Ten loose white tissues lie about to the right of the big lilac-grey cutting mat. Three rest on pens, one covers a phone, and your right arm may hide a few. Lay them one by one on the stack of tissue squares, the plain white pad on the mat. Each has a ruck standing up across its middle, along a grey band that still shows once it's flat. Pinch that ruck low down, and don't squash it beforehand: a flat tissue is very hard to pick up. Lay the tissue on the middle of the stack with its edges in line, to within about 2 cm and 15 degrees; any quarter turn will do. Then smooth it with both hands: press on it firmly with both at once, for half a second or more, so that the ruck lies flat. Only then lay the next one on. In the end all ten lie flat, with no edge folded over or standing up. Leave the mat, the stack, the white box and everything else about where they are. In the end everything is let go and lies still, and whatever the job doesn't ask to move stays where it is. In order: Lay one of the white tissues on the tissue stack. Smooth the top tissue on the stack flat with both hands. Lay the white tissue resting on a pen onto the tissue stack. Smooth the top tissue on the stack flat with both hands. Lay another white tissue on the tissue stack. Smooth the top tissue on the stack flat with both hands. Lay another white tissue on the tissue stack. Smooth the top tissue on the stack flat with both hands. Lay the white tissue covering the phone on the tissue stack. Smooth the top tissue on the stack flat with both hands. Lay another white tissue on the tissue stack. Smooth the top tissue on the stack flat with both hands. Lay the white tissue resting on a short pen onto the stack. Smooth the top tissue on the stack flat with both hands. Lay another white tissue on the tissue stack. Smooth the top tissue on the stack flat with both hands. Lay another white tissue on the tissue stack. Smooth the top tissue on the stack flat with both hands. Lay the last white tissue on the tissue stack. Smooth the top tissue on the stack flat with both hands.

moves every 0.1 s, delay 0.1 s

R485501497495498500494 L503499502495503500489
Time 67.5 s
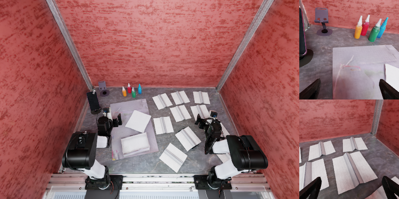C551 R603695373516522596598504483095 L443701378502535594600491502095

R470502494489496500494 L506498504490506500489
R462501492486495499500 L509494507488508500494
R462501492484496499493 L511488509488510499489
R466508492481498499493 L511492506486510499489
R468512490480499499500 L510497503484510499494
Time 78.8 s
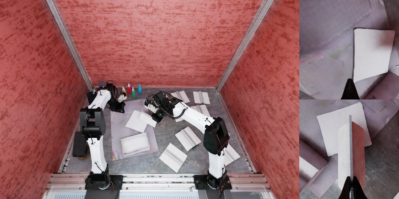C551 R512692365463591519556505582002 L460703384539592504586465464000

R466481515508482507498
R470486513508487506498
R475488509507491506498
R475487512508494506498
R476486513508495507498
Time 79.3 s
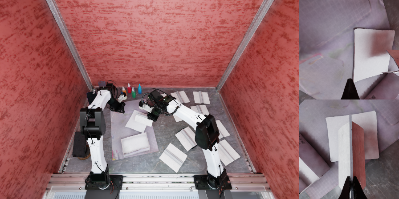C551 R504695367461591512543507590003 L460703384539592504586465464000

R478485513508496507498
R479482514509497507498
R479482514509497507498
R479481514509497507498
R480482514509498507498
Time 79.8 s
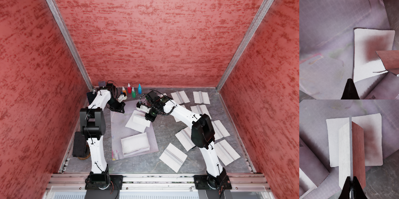C551 R501698368460591510540507591003 L460703384539592504586465464000

R481481513509498507498
R484479513509498507498
R484477513509498508498
R485476513509499508498
R486476513509499508498
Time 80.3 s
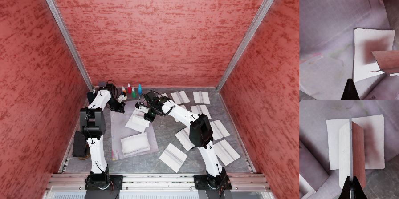C551 R499700368461591510540507592003 L460703384539592504586465464000

R486476513509499508498
R487477512509499507498
R489480510507499506498
R493484506505499504498
R496489503503499502498
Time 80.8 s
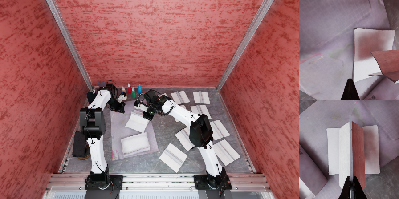C551 R496696371456589514539504592003 L460703384539592504586465464000

R499493501
R500495499
R501496499
R501497499
R501497499
R501497499
R501497499
R501497499
R501498499
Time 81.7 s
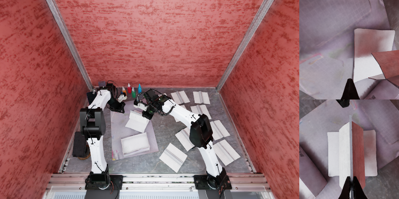C551 R495694371455588516538503593003 L460703384539592504586465464000

R502499499
R502501499
R501502499
hold
hold
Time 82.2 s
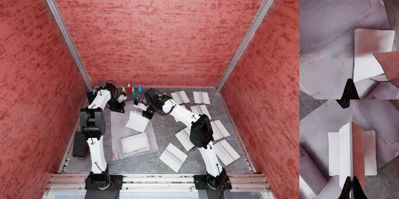C551 R495694371455588516538503593003 L460703384539592504586465464000

R500514500
R499528500
R499527500
R497532501
R495529504
R495534503
R497530502
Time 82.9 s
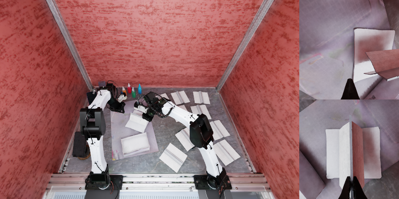C551 R495700371455588516537503593003 L460703384539592504586465464000

R497529503
R497529503
R498532502
R500534501
R500535500498501498498
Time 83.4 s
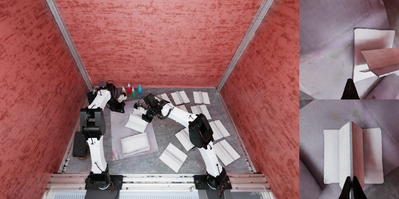C551 R494703371453586517537501593003 L460703384539592504586465464000

R500536500498502498498
R501538500497501498498
R501536500497501498498
R501533501497502497498
R502532500497502497498
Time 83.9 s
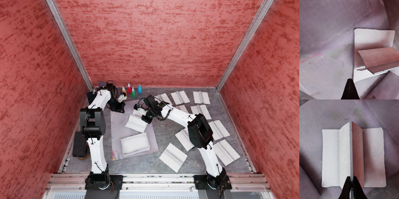C551 R494705371452586518537501593003 L460703384539592504586465464000

R502531499497501497498
R502530499497501497498
R503530499496502497498
R503527498496501497498
R503518499497501498498
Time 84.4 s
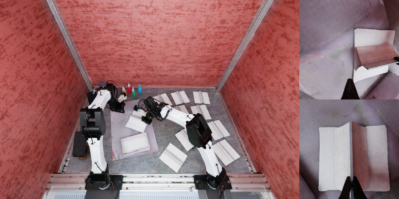C551 R494710371453587517537502593003 L460703384539592504586465464000

R501506500
R500498502
R500497502
R500497501
R500498501
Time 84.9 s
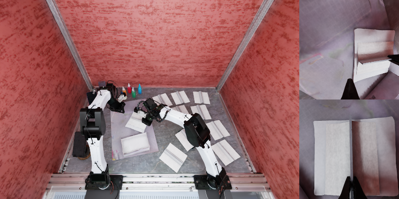C551 R494714371454588516537503593003 L460703384539592504586465464000

R500498501
R501498501
R500498500
R500498500
R500498500
R500498500
R500498500501500500514
R500498500501500500512
R500498500501500500509
R500498500
R500498500
R500498501
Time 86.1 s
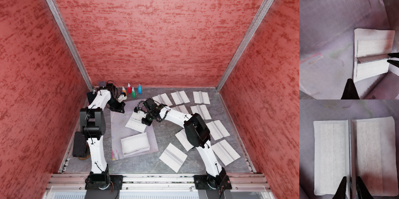C551 R494714371454588516538503593014 L460703384539592504586465464000

R500498501 L511504499
R500498501 L523508498
R500498500 L521508498
R500498500501501500500 L522506500
R500498500502501500500 L518504503503498500500
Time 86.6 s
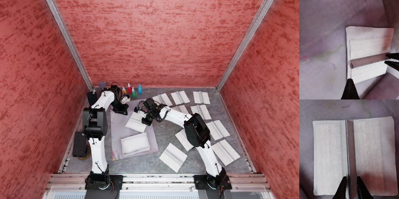C551 R494714371455588516538502593014 L467707382539592500586464463000

R500498500 L516504503503498500500
R500496500 L512500505503498500500
R499495500 L511499506504499500500
R499495500 L508500505504498500500
R499497500 L506502503503498500500
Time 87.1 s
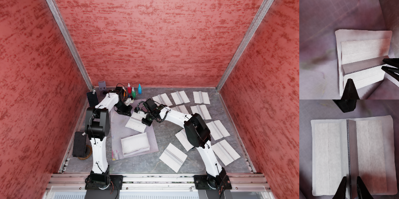C551 R495714371455588518539501592014 L472710381539592501586464464000

R499499499501500499500 L506502503503499500500
L506500505504499500500
L506500505504499500500
L506500504503499500500
L504498504503499500500
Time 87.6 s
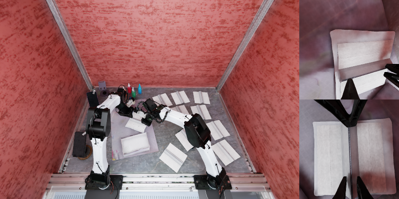C551 R494713371455588519538500592014 L475713380539592501586464465000

L502496505503499500500
L501496504503499500500
L500495504503499500500
L500495504
L500494504
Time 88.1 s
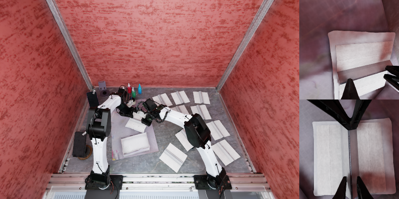C551 R494713371456588519538500592014 L475714381539592501586464465000

L500494503
L500494503
L500495502
L500497501
hold
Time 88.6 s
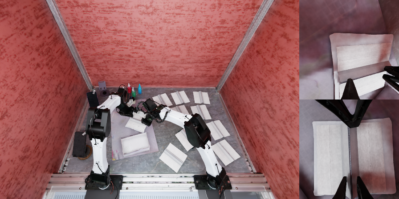C551 R494713371456588519538500592014 L475712381539592504587464465000

hold
hold
R500502501500500500494 L499504497
R500504501500500500494 L498508494
R499507501 L498513494
R499511500 L499515498
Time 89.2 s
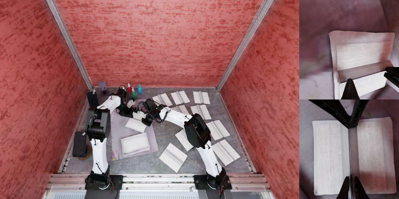C551 R494714371456588519538500592007 L475714380539592503587464465000

R499511500 L499511502
R500513501 L499511503
R500515500 L499512502
R500515500 L499512500
R501517499 L498513499498501501500
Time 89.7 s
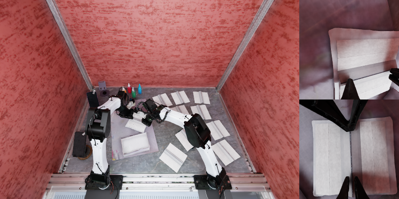C551 R494714371456588519538500592006 L475717380539592505586465464000

R502517499499500498500 L498514498497501501500
R502519499 L498516497497501501500
R502519499499500497500 L498518496496501501500
R502519499 L498518496496501501500
R502519499 L498517496496501501500
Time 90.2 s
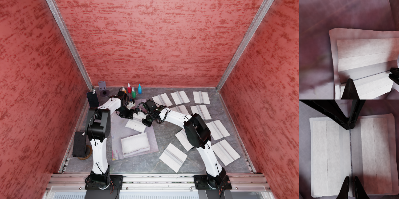C551 R495715371456588519539499592006 L475717380539592505587465464000

R502519498 L498517496496501501500
R501519498 L498517496496501501500
R501518498 L498517496496501501500
R501514498 L498518496496501501500
R502511497 L498516496496501501500
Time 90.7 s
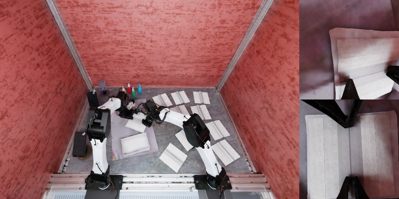C551 R495717371457588519539499592006 L475718380539592505587465464000

R502511497 L498513496497501501500
R502510497 L498512496497501501500
R502510497 L498512496497501501500
R502510497 L498512496497500501500
R502510497 L498512496497500501500
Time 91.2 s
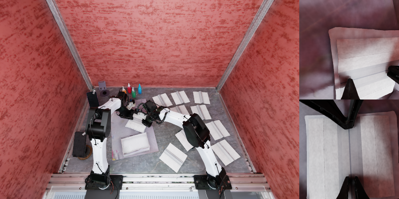C551 R495717371457588520539499592006 L475718380539592504586465463000

R502510497 L498512496497500501500
R502510497 L498512496497500501500
R502510497 L498512496497500501500
R502510497 L498512496497500501500
R502510497 L498512496497500501500
R502509497 L498512496497500501500
R503512497 L498513496497500501500
R503514497 L498513495497500501500
R503514497 L498513495497500501500
R503514496498499498500 L498513495497500501500
R504514496497500498500 L498513495497500501500
R504514496497500498500 L498513495497500501500
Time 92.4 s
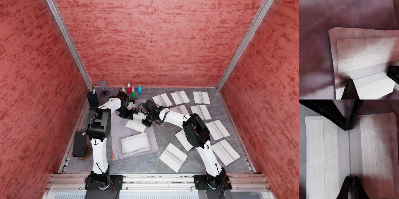C551 R494717371456588520539498592006 L475718380539592504586465463000

R503501497498500499500 L499501497498500500500
R501488499499500501500 L500488500499499500500
R502464499499505501505 L499467500
R503440499499510501505 L498446501
R508428504500516501513 L490443508
R504430506502514503510 L490456505
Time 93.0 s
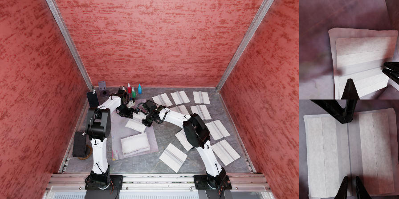C551 R495716371459589519543500590013 L475713381539592503586465464000

R507424511504517505505 L482467503
R508431511505515506500 L481476500
R516439520505517506509 L478479507
R523445529506518506509 L477486510
R529449538506520506506 L476493510
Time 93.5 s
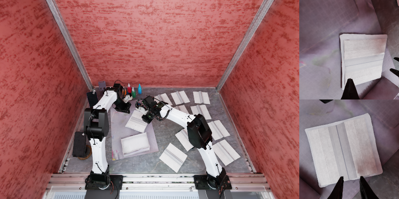C551 R498706373464590524557500582025 L469704384538592505587466464000

R524451534507516506500 L483495506
R524454535507516506509 L491492503
R523458534507515506509 L498488500
R527459539507517506505 L500487501
R523461535507515506500 L500487502
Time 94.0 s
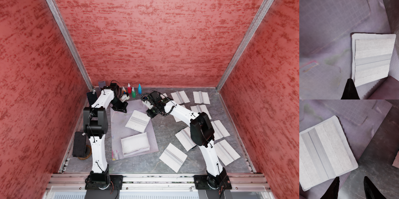C551 R508704384469590532572500570036 L464705386538593503587466464000

R526466538507516505510 L500488502
R526472537506516504510 L500492500
R529474541506517504505 L500495499
R525475535505515504500 L500495500
R527477535505515504509 L500495501
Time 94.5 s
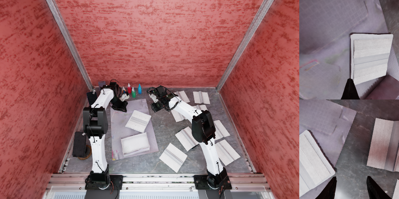C551 R518702396474588540583499556046 L464704386538592503587465464000

R527478535505516504509 L501495501
R529480538505517503505 L501496501
R526479533505515503500 L501496501
R523483528505510503500 L500496501
R518484522505506503500 L500496501
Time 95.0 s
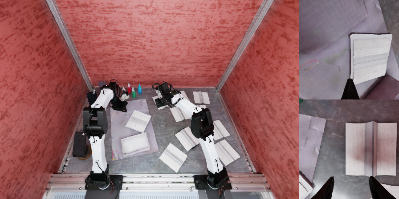C551 R527705408481588544591499541054 L464703386539592503586464464000

R514484521505504503500 L500496501
R511483522506503503500 L500496501
R509480522507502504500 L500497501
R506476522508501504500 L500498501
R505473521508501504500
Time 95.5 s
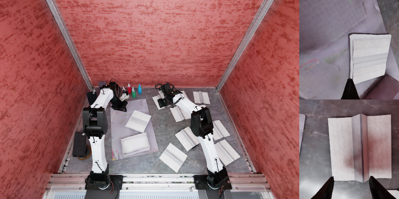C551 R533711411484589543593499536054 L464702386539592504586465464000

R504473520508500504500
R504474520508500504500
R504474520508500504500
R503473519508500504500
R502471517508500504500
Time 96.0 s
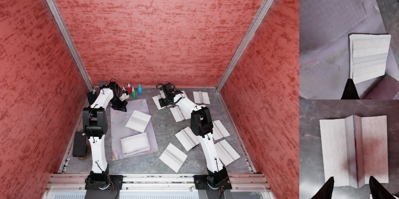C551 R535713413485589543593498535054 L464702386539592504586465464000

R500469515508500504500
R499468514508500504500
R499468514508500504500
R500468514507500504500
R500470512507500504500
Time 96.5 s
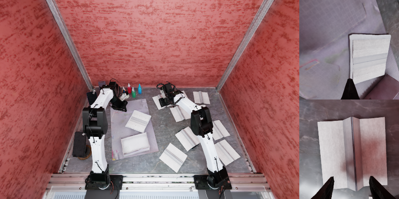C551 R535712414485588545594498535054 L464702387539592504586465464000

R500475509505500503500
R500484503503499501500
R498486500
R498488499
R499489499
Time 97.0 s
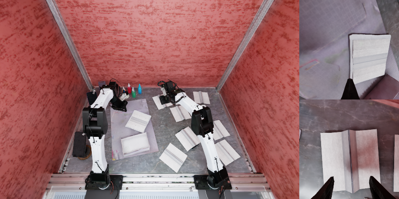C551 R535708417483586548594499535054 L464702387539592504586465464000

R499492499
R499496498
R499501498
R500502498
R500502498
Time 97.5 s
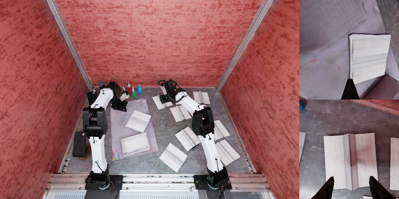C551 R535705418482585550593499536054 L464702387539592504586465464000

R500503498
R500502499
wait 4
R501511496501498501500
R503519493502496501500
R502519493502496501500
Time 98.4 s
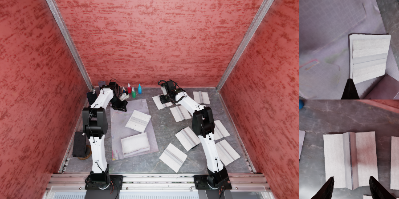C551 R536707416482585549593499536054 L464702387539592504586465464000

R500516500504496502500
R498510505506496503500
R499510505505497503500
R500508505505498502500
R501506506504499502500
